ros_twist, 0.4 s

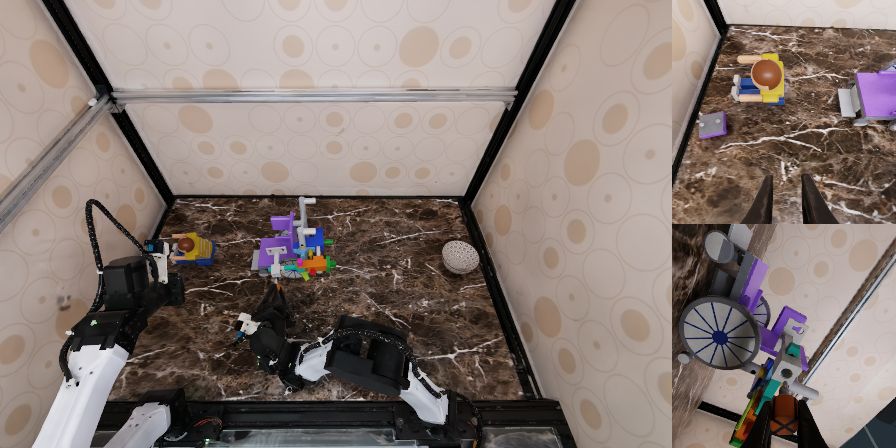R 280 93 140, 100 7 -2, -2 48 88, 19. L 274 325 213, 76 5 -65, 7 -100 0, 20. Camera -109 -58 888, 64 -1 -77, 0 -100 1

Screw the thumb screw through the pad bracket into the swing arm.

right_twist: {linear: {x: 0.019, y: -0.001, z: 0.000}, angular: {x: 0.00, y: 0.00, z: 0.00}}
right_gripper: {position: 0.013}
left_twist: {linear: {x: 0.000, y: 0.000, z: 0.000}, angular: {x: 0.00, y: 0.00, z: 0.00}}
left_gripper: {position: 0.021}
